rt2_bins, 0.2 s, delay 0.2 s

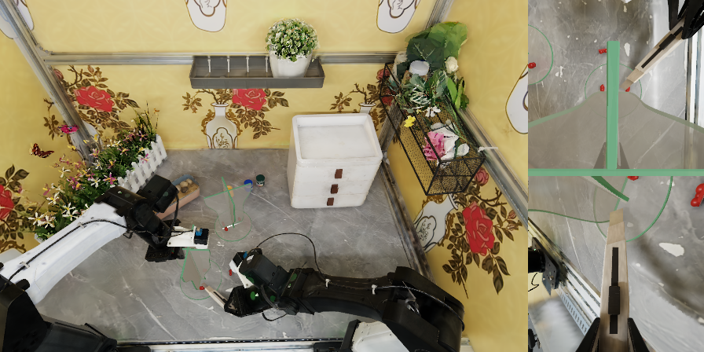R 114 1 76, 0 67 -74, 34 -70 -63, 25. L 219 131 160, -3 -31 -95, -100 7 0, 5. Camera -138 -71 894, 64 -2 -76, -2 -100 1

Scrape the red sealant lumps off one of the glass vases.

0 124 129 128 128 128 131 255 128 128 128 128 128 128 255
